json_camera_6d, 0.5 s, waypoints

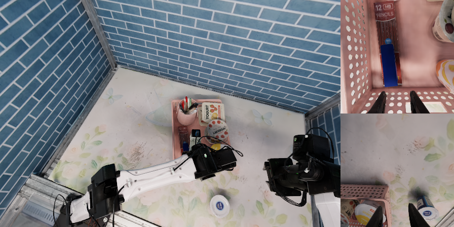R 334 213 538, 3 35 94, 2 94 -35, 36. L 91 182 647, -2 11 99, 100 3 1, 36. Camera 752, 0 -47 -88
{"right": {"position": [0.334, 0.213, 0.538], "rotation": [0.999, -0.031, -0.026, 0.020, 0.936, -0.351], "gripper": 0.036}, "left": {"position": [0.091, 0.182, 0.647], "rotation": [0.028, -0.994, 0.107, 0.999, 0.029, 0.012], "gripper": 0.036}}

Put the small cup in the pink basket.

{"right": {"position": [0.334, 0.213, 0.537], "rotation": [0.999, -0.032, -0.025, 0.021, 0.936, -0.352], "gripper": 0.036}, "left": {"position": [0.160, 0.285, 0.545], "rotation": [0.355, -0.928, -0.112, 0.901, 0.372, -0.225], "gripper": 0.092}}
